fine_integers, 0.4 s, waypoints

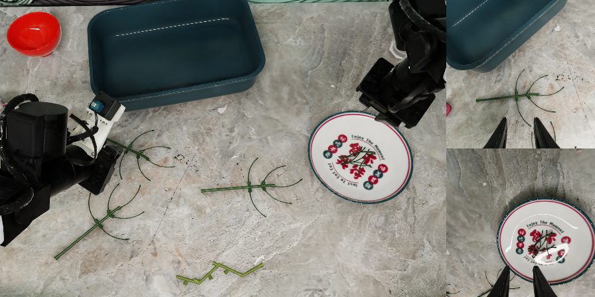R 378 -251 129, 23 6 -97, -58 -79 -19, 26. L 315 200 105, 64 -27 -72, -51 -85 -14, 31. Camera 6 -7 716, 45 2 -89, 1 -100 -1
37833,-25145,12881,-28371,9545,-3082,2646,31524,19982,10510,27204,-8460,11496,3061

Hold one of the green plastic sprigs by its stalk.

36737,-25089,10490,-29595,10763,171,2578,30040,12626,9509,24713,-13148,9133,3036
